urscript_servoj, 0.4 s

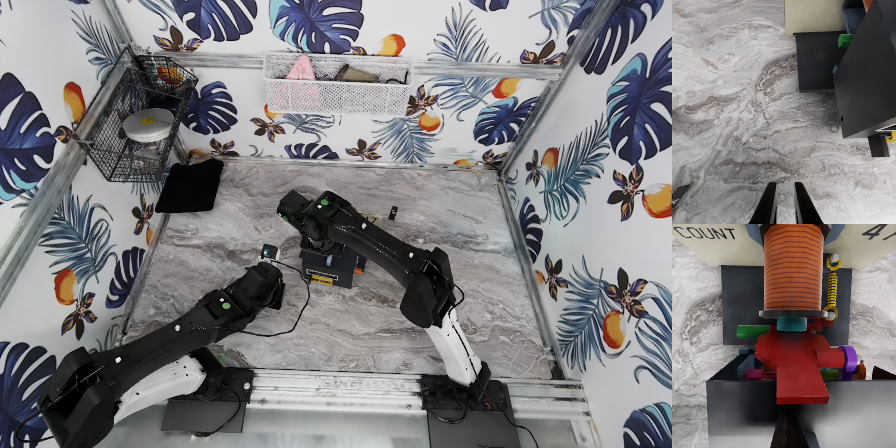R joints 54 129 127 -81 19 64, 317 38 155, 33 -8 -94, -20 -98 1, 0. L joints -42 55 27 -20 -21 -21, 239 173 107, 70 -14 -70, -21 -98 -2, 11. Camera -144 17 936, 56 0 -83, 3 -100 2
servoj([0.9447, 2.2481, 2.2249, -1.4070, 0.3265, 1.1125]) # right
rq_move(255) # right
servoj([-0.7300, 0.9601, 0.4664, -0.3573, -0.3643, -0.3672]) # left
rq_move(224) # left

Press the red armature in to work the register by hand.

servoj([0.9255, 2.2296, 2.2067, -1.3797, 0.3405, 1.0992]) # right
rq_move(226) # left
